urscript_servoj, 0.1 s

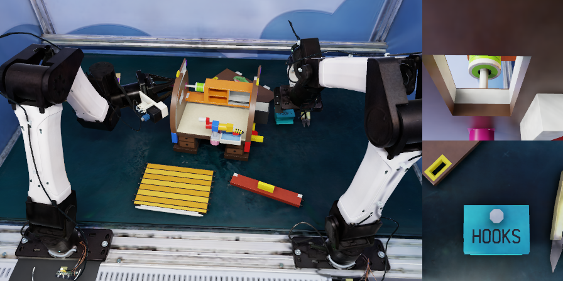R joints 11 93 61 -26 3 5, 389 -237 89, 50 4 -86, 8 -100 0, 75. L joints -7 115 45 73 60 89, 406 102 141, 38 -92 0, 0 0 -100, 26. Camera -296 -34 686, 67 3 -74, 4 -100 0
servoj([0.1987, 1.6274, 1.0675, -0.4565, 0.0550, 0.0948]) # right
rq_move(58) # right
servoj([-0.1243, 2.0150, 0.7819, 1.2738, 1.0388, 1.5448]) # left
rq_move(187) # left

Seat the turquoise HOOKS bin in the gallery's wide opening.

servoj([0.1923, 1.7307, 1.0666, -0.3550, 0.0519, 0.0891]) # right
rq_move(56) # right
